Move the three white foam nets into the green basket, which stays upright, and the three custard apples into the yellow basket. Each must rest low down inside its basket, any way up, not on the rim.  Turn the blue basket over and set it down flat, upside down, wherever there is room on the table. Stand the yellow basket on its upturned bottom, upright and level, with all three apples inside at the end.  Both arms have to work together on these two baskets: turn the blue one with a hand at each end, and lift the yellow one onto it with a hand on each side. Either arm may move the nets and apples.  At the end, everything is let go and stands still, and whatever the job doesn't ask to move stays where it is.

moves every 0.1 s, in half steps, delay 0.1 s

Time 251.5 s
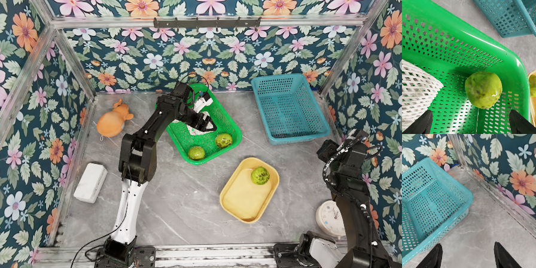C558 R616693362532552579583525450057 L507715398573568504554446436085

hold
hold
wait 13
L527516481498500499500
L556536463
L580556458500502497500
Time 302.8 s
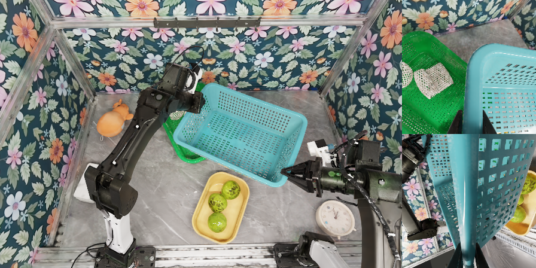C558 R554659322418545534541589482011 L498666391549569553585473456020

L498498499500500500494
L498498499500500500494
L498498499500500500495
L500498500500500500495
L500498500500500500507
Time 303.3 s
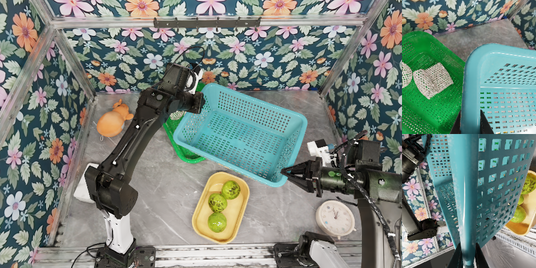C558 R554659322418545534541589482011 L498666391550569553585473455016

hold
hold
hold
R500502503511500496490 L502488504505502496500
R502506507520500490490 L504478508512502494500
R505510514532500484490 L506464512520504490500
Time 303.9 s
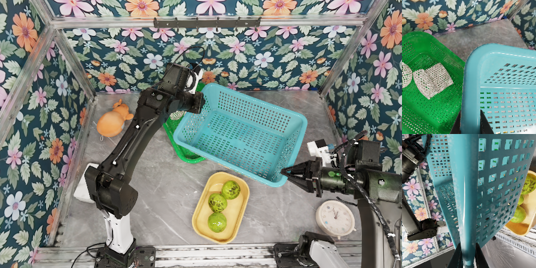C558 R554659322418545534541589482011 L498666391550569553585473455016

R508510519541500479490 L506456515524504488500
R512510527551498473490 L503442515530504487500
R513508533559498469490 L501430516535504487500
R517508541569498462490 L499422514539504485500
R521508549577498458490 L497414513543506483500
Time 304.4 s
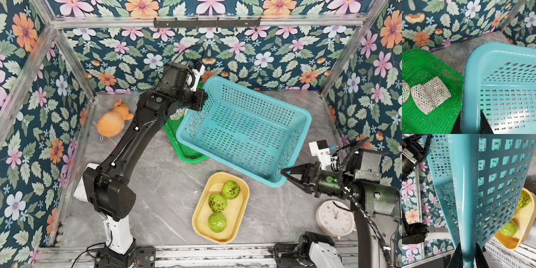C558 R555663324421544543547588495011 L501662393555559558582474449015

R527504561588500451490 L499404512550506480500
R531500569594500446490 L499394512556508480500
R536490581602502442490 L498384509561508479500
R542480587610504438490 L499372504565508477500
R545466595618506434490 L496366495572508475500
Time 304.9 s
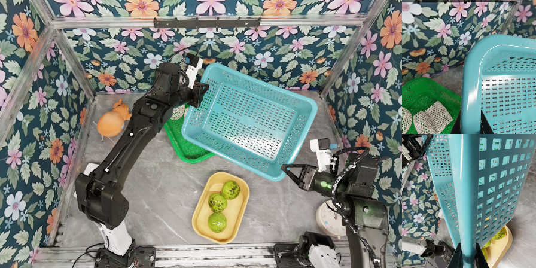C558 R559668332430538560564570532011 L502650396563537568577481439015

R550452599623508431490 L495360486576510473500
R555432603630510428490 L493358477579510472500
R559416603634514427490 L493356470582510472500
R559394598637514426490 L491366463582510472500
R559380591636516428490 L489376459580508471500
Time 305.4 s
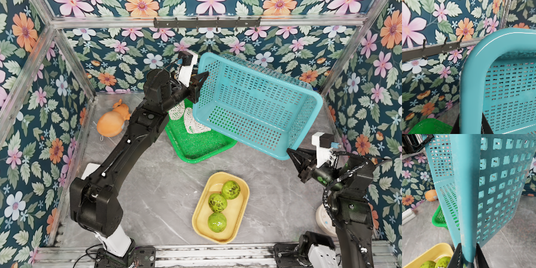C558 R567667347438517577579518559011 L501636397569501572572498431015

R556366578633518428490 L490388454577508471500
R553360563631520431490 L490394450576508473500
R549356548625522435490 L491408453572508472500
R546358538618524442490 L493424460566508473500
R541362526607524446490 L494440465559508472500
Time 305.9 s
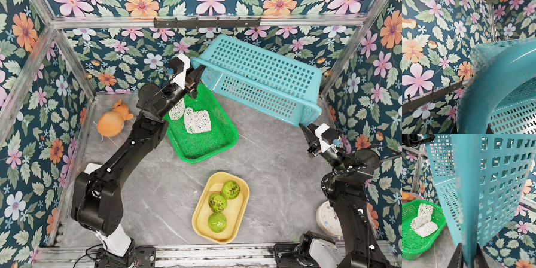C558 R575654362440487579574454549011 L500623393568465564572516432014

R535364517598522451490 L493446467556506473500
R530370507587522458490 L493452470549506475500
R525382504578520467490 L494458475544506476500
R523396500568516474490 L495462481537506478500
R523404500559516479490 L497466485531504479500
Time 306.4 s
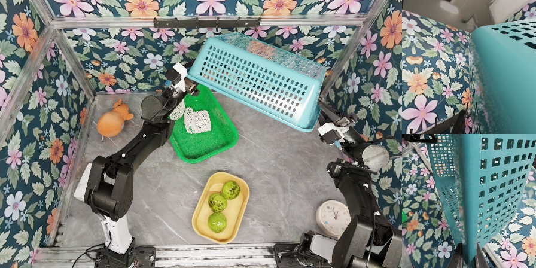C558 R580637367437469571554417512011 L500617392563439548573527438014

R521414499552514485490 L499472489526504482500
R518420499547514488490 L498476493522504481500
R517440501532512497490 L498482496514504485500
R516458502519510505490 L498490499506504489500
R516470505509508512490 L498492499498504493540
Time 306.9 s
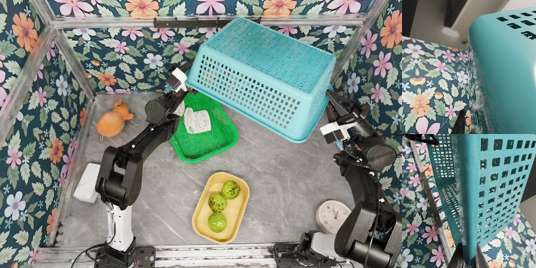C558 R581626366433461563539409486011 L500614390559427535575533442014

R517474511503506515490 L499490502495504494540
R517476513502506517490 L499490504494504495528
R519476515501506518490 L499490504494504495507
R521480516498506519490 L500494503495502496500
R519484515497506520490 L500496503495502496500
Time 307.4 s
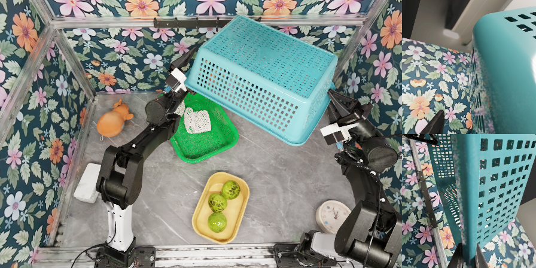C558 R581625365432461562536409481011 L500614390558426535575532442059

R519484515497506520490 L500496503
R519484512498506519490 L502496501
R517484511499506517490
R518482509502508517490
R517482508502508514490
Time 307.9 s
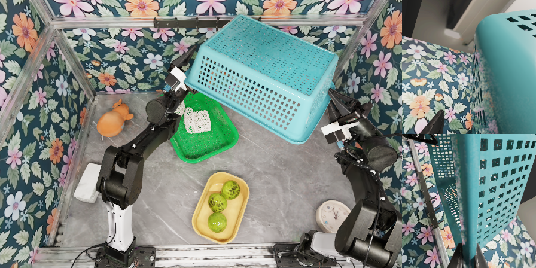C558 R582625366432460562538409483011 L500613390557426535575530441059

R514486505501508511490
R509490504502506507490
R504494501
R498496496
R496498495
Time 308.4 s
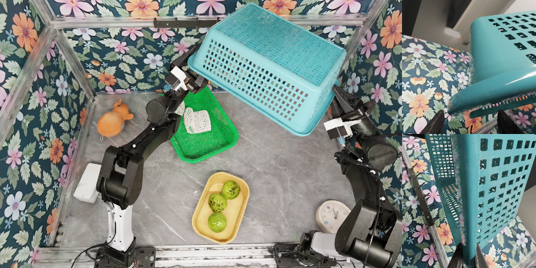C558 R584623367438455564544412481011 L500613391557426536575529440059

R496500495
R496500495
R496500495
R495500496
R497502498
R497502498
R497500498
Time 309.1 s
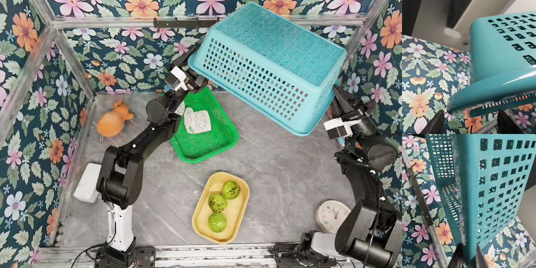C558 R584623367438455564543412481011 L500613391557426536575529440059

R497500498
R497502498
R497502498
R497502498
hold
hold
R498504499
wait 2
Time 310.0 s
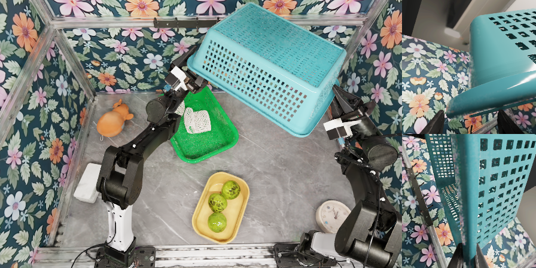C558 R584622367437455564543412480011 L500613391557426536575529440059

hold
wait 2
L485526496491502498500
L470554493481506498500
L463588482467510500500
L461598472458512498500
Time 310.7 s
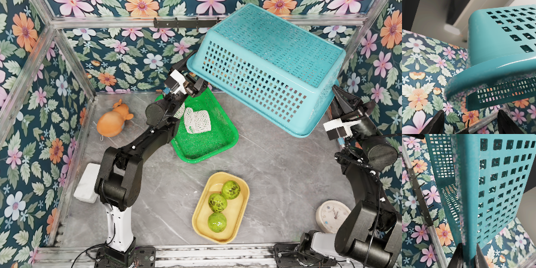C558 R584623367437456564542412480011 L499619389558429539574526437059

L467600457449510501500
L478596443442508501500
R502522497494512498490 L490594434435508503500
R504542491486524495490 L499602436431506505500
R505562486482538491490 L508616440426506508500
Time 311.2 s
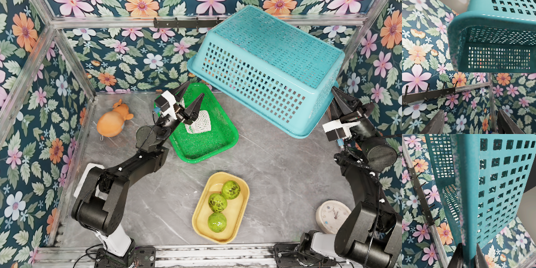C558 R583625366438457566542411482011 L494637378563447558570504428059

R513568490479548489490 L509632449419504511500
R521578499479556489490 L506640449418502515500
R528588509474560488490 L504642445419500516500
R533598513471562488490 L500644437423496522474
R534600511468564486490 L499646432426494524474
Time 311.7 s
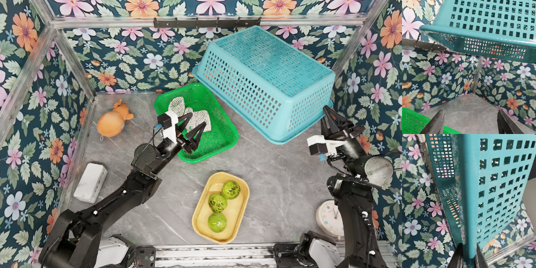C558 R582636359455469584532407483011 L495654362568479570567478429054

R532598504469562484490 L494646425431492528486
R530590497472562481490 L491646423436490531500
R529584492476560479490 L485644418439486537500
R530578487477560477490 L480640414444484540500
R532570482480560477490 L474634412450482542500
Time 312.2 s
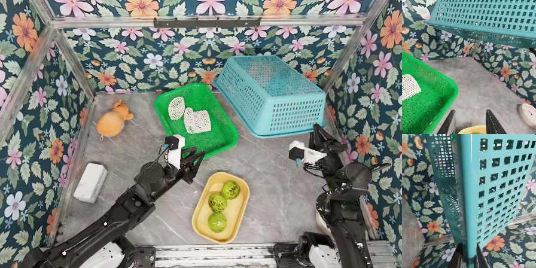C558 R583657357485493599521402497011 L497672343568514572571465439034

R531558479484560478490 L468634410453480545500
R533550473489558479490 L464634412456478547500
R535544471493560480490 L460632414460478550500
R536544467498558483490 L458634430466476547500
R534544463501558486490 L458632443472474544500
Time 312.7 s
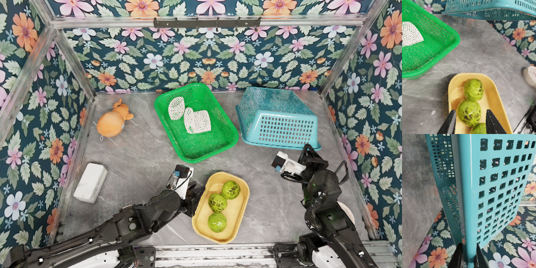C558 R585679352518516597506401515011 L496691322560547565580469449034

R530538460506550492490 L462628471481474538500
R526534459511544499490 L465628486487478533500
R518530463512532507490 L470590500493482522500
R514542465505522506490 L481548505497486510500
R507550468500514507490 L494510508503490500500
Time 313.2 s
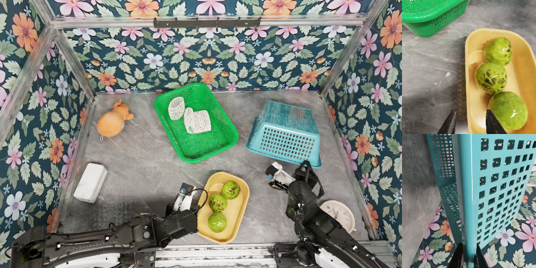C558 R587692344541517589502402518011 L492711314542566562589483458034

R499562469494508505490 L497508508503494500500
R493572470488504503490 L497508508
R490582470483502502490 L495510506
R490596470476500502490 L496510505
R490610467470496503490 L496510502
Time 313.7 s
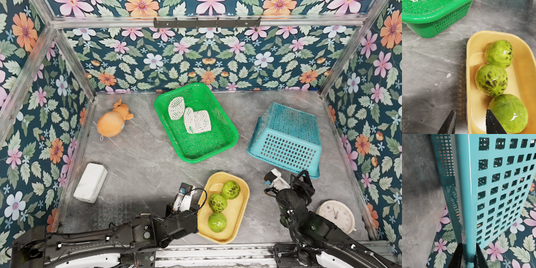C558 R587697338546517587509401514011 L492711315542565564590482460034

R489618469462494506490 L496506502
R487622470457492513490 L497502500
R488624473448492518491 L499502502
R487620475445492523492
R487614475442494526493
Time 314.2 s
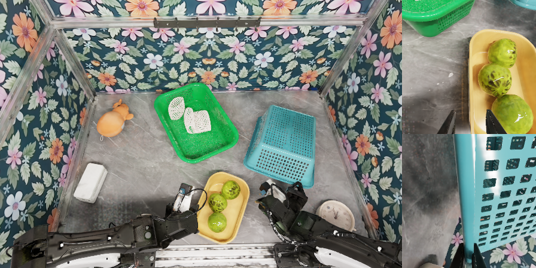C558 R586714334547531583510405529008 L491712315540565564590483461034

R485616476435494529493
R485618476433492529494
R480616477430492532494
R471604473435484529493
R465590470443480525493
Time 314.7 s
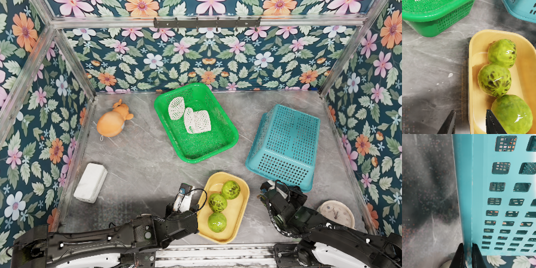C558 R588725334548549573522413544008 L491712315540565564590483461034

R459572471455478523492
R461566472459480521492
R461562472460480520514
R463560472460480520512
R467548477467484517509
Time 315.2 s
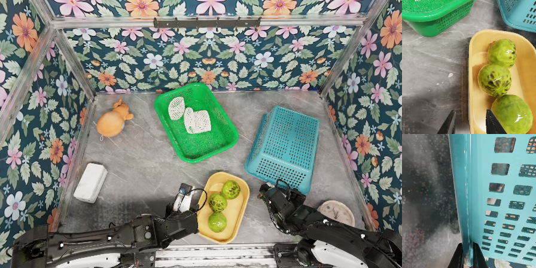C558 R587731332543560567523420556015 L491712315540565564590483461034

R477522490485490513500
R487508497494496508500
R492502501
R495498504
R496496505
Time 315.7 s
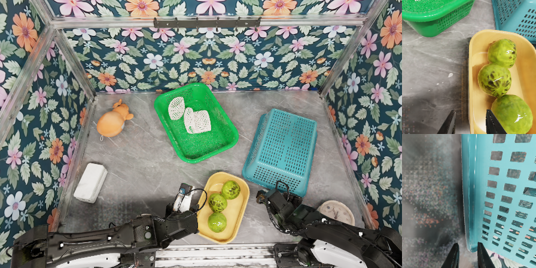C558 R584736329536570562524429566020 L491712315540565564590483461034

R498496506
R498496506
R498496506
R496496505
R496496505
R496496505
R496496505
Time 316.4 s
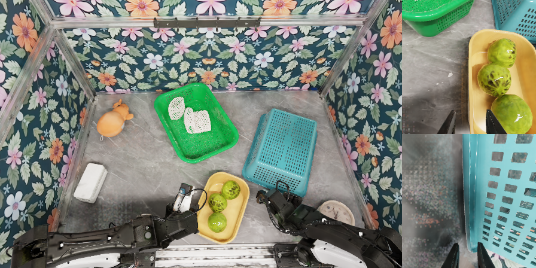C558 R584736329536570562524429567020 L491712315540565564590483461034

R498496503
R498496503
R502498501
hold
R489496471485500506500
R478492443471500511500
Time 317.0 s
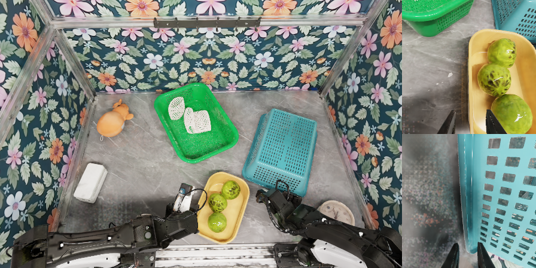C558 R583735329535570562525429566020 L491712315540565564590483461034

R470468427473502512500
R477454415477504507500
R477452415481528518500
R474454419481552531500
R467466437483576545500
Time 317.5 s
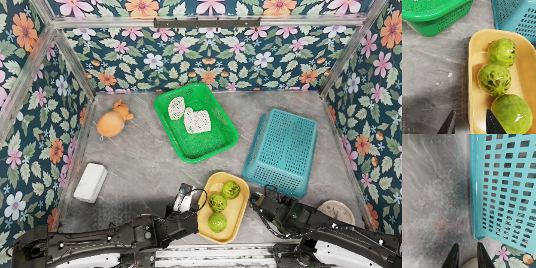C558 R571725321523578558534438571020 L491712315540565564590483461034

R460480450484586553500
R457490457485592556500
R449492461487592560500
R440488464485594562514
R436488466484594561514
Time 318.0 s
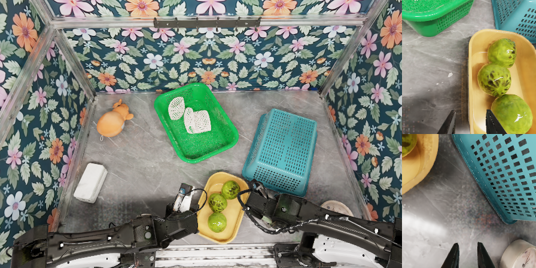C558 R559718316516589543582463545023 L491712315540565564590483461034

R433488466479594560508
R430488467478594559500
R432488468477592556500
R429488471477588553500
R439492474479576544500
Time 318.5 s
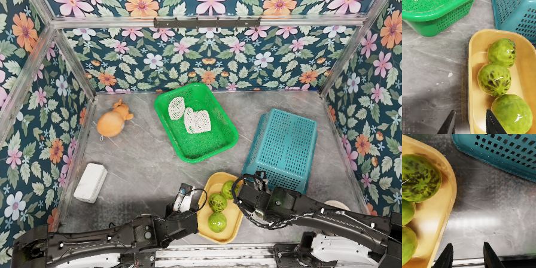C558 R545714313501595531600501494033 L491712315540565564590483461034

R449494478481564538500
R469498481485542523500
R484502485487524513500
R494504488492512504500
R499504489494506501500
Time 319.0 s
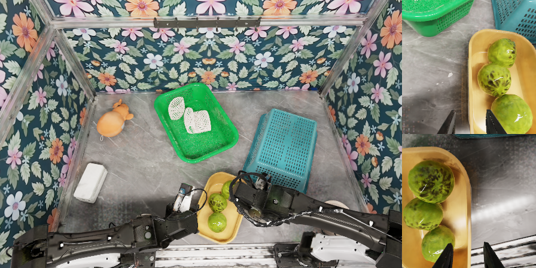C558 R537712311490596525591519463033 L491712315540565564590483461034

R500504490
R500504490
R502504491
R502502494
R502502497
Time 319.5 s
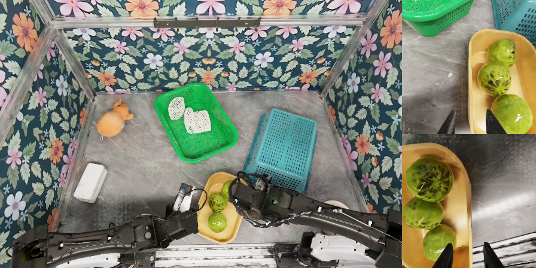C558 R537713311490597524590519461033 L491712315540565564590483461034

hold
hold
R495544506496496499500 L516538512500498500500
R489588514493496502500 L532578527
R489610517493496502500 L538592532
R488606519496496502500 L544578531500500493500
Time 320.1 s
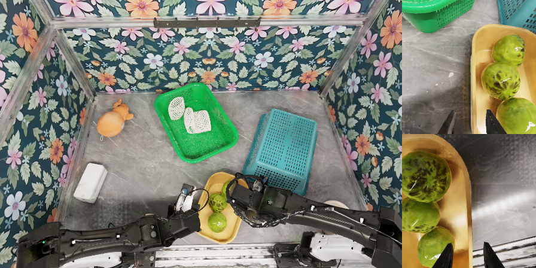C558 R536720310491597521590516461033 L491721317536568564592486463034

R481558518501496508500 L547520524505502481500
R481526515504496511500 L541490516506502479500
R490508513504498508500 L525486507505504486500
R502508507 L514492501503502492500
R508510503 L507498500
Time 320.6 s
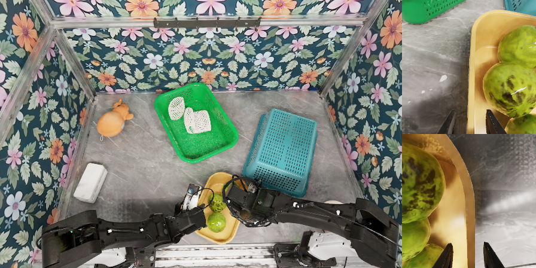C558 R533729312489597519590518461033 L496728320539566565591483463034

R512510501 L506500499
R510508500501498498466 L504500498500502500466
R507504500501498498466 L501502498500502500466
R503500502500498500486 L501502498500502500486
L502500497500502500495
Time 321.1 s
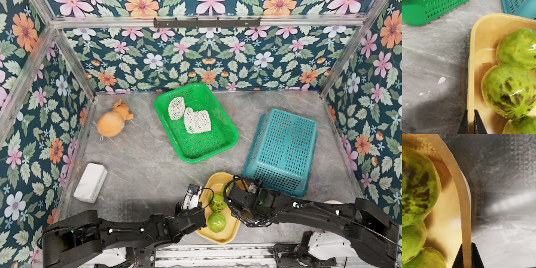C558 R534731312490598519591517461004 L497728321539565565591482463006

L502500497500502500495
L501500498500502500495
R500476500 L500476500
R500452500 L500454500
R497412500 L501414498
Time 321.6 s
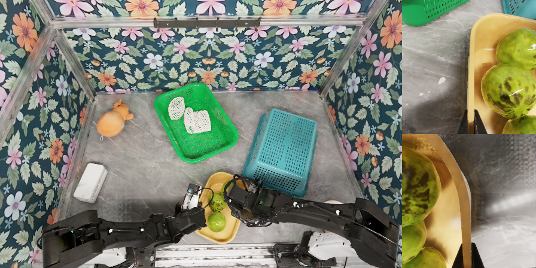C558 R534730313489597519591518462004 L497727321539565565591482463006

R500382500 L503384500
R506364505 L509368504
R514362508501502498496 L514364511
R511404506 L512404507
R503446500 L506446502
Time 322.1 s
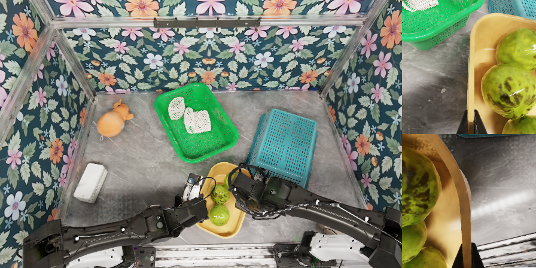C558 R536709314489597520591518462004 L498706322540564566591482463006

R497480498 L500480497
R496488499 L498488496
R493488500 L498488496
R492486501 L498488496
R493488502 L498488496
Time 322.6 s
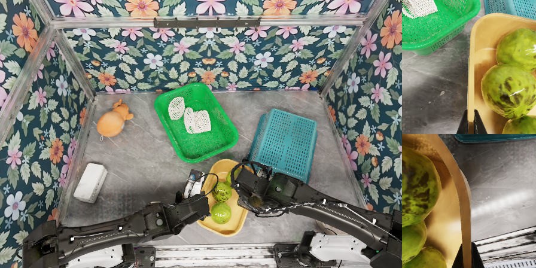C558 R537705314489597520591518461004 L499703323540565565591482462006

R493492502 L500492497
R496496502
R498498503
R498500503
R498500503
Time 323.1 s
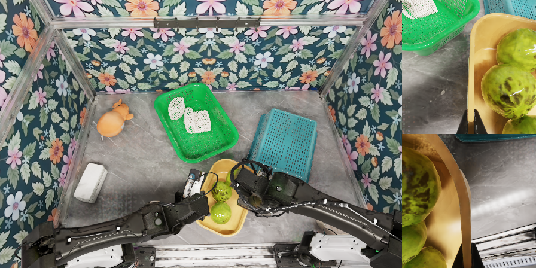C558 R536704314489598519590518461004 L499702322540565565591482462006

R498500503
R499500504
R499498504
R499500504
R499500504
R499500504
R499500504
R499498504
R499500504
R499500504
R499500504
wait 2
R517476521 L519476517
R536452538499498502496 L537452534
R562436560 L567434557
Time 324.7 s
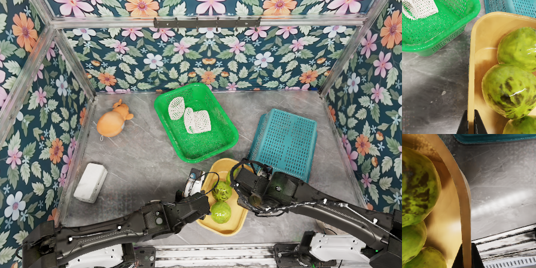C558 R537703315490597520590517461004 L500701324538565565591484463006

R581434569498496503496 L586432568498502496495
R596458576496496505496 L602456578
R600478579494496505496 L608476580495502496495
R601494585495494506496 L610494584495502496495
R599498588495492506496 L608498585
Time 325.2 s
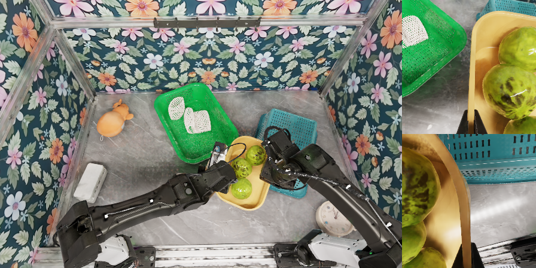C558 R556693333491597521590517460004 L518691341537566566592485463006

R595500593497492508496 L604500587
R593500596498490509496 L603498589498498499495
R591500598499490512496 L600496589
R590500596500490513496 L599496588
R587504594499492514496 L597500587
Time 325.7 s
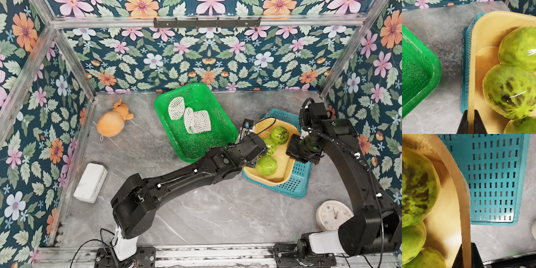C558 R579693353492598519591515460004 L542692362538566565591483463006

R585508590499492514496 L597504584498498503495
R571528575498492516496 L582524570
R556546558498492516496 L567544554
R523560530497492518496 L535558524495498504495
R503560515498494516496 L516558509
